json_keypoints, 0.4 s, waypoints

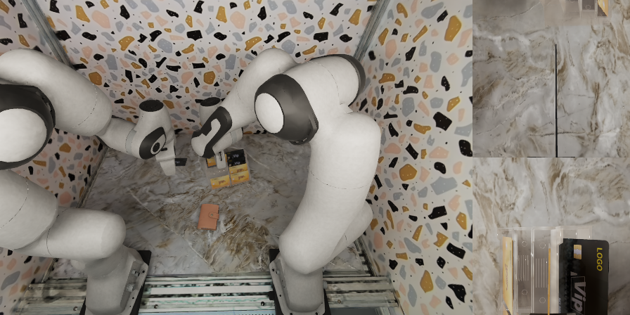R 411 -19 137, -3 -4 -100, 96 26 -4, 1. L 363 167 177, 7 2 -100, -96 -27 -7, 1. Camera -208 -72 868, 65 -3 -76, -2 -100 2
{"right": {"points": [414.5, -13.9, 256.9, 401.0, -21.7, 137.4, 421.1, -16.3, 136.6]}, "left": {"points": [354.6, 164.1, 296.3, 352.8, 163.7, 175.9, 372.9, 169.5, 177.4]}}

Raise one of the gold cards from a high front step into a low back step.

{"right": {"points": [424.4, -10.2, 248.6, 405.6, -15.8, 129.8, 424.8, -10.4, 128.2]}, "left": {"points": [353.7, 164.8, 296.1, 352.4, 164.5, 175.7, 371.6, 170.0, 177.1]}}
